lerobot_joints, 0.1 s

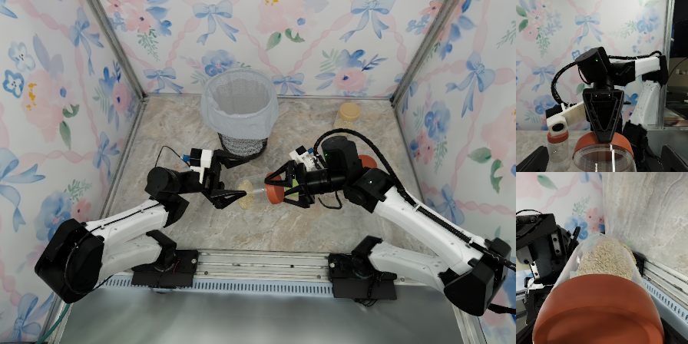R joints 42 54 47 -26 -42 69, 136 -31 263, 1 92 -40, -6 -40 -91, 88. L joints -32 56 17 68 55 -23, 140 55 318, -1 -96 28, -100 1 1, 92. Camera -190 1 884, 52 2 -85, 3 -100 -1
{"right_j1.pos": 42.1, "right_j2.pos": 54.0, "right_j3.pos": 47.1, "right_j4.pos": -25.9, "right_j5.pos": -42.3, "right_j6.pos": 69.1, "right_grip.pos": 94, "left_j1.pos": -31.6, "left_j2.pos": 56.4, "left_j3.pos": 16.7, "left_j4.pos": 68.3, "left_j5.pos": 55.3, "left_j6.pos": -23.2, "left_grip.pos": 99}

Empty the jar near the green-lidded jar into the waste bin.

{"right_j1.pos": 43.1, "right_j2.pos": 54.0, "right_j3.pos": 52.3, "right_j4.pos": -23.2, "right_j5.pos": -43.9, "right_j6.pos": 73.3, "right_grip.pos": 51, "left_j1.pos": -32.0, "left_j2.pos": 56.5, "left_j3.pos": 16.2, "left_j4.pos": 66.9, "left_j5.pos": 55.2, "left_j6.pos": -22.2, "left_grip.pos": 100}
